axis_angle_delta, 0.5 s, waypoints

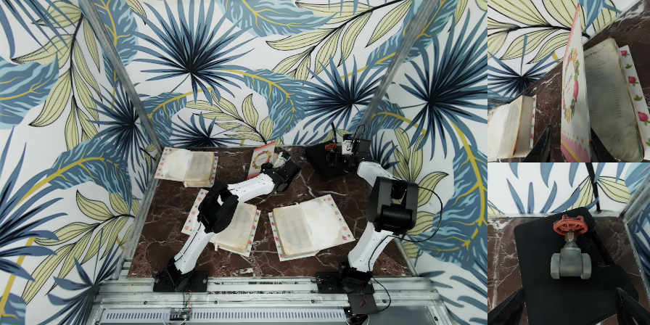R 516 -396 132, 76 -1 -65, -1 -100 0, 92. L 453 -37 133, 85 25 -47, -14 -75 -65, 32. Camera -140 45 879, 64 3 -77, 1 -100 -3

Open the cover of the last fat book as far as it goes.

right gripper: 9.2
left position: 0.4 5.9 3.7; rotation: -0.88 0.47 0.11 23.8; gripper: 3.2
